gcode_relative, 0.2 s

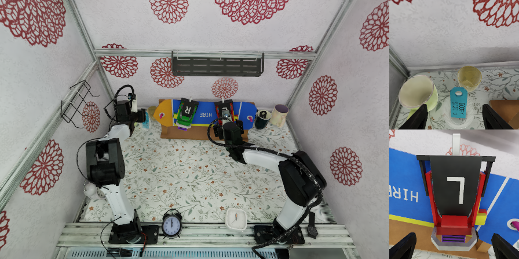R 470 -113 202, 96 -3 -26, 3 -97 24, 92. L 569 366 188, 90 -2 -43, -4 -100 -4, 66. Camera -140 60 876, 64 -1 -77, 0 -100 1

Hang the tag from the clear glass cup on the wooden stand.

T1 G91 G1 X0.0 Y0.0 Z0.0 A0.0 B0.0 C0.0 S93.8
T2 G91 G1 X-0.2 Y0.2 Z-15.1 A0.1 B0.1 C-0.1 S60.2
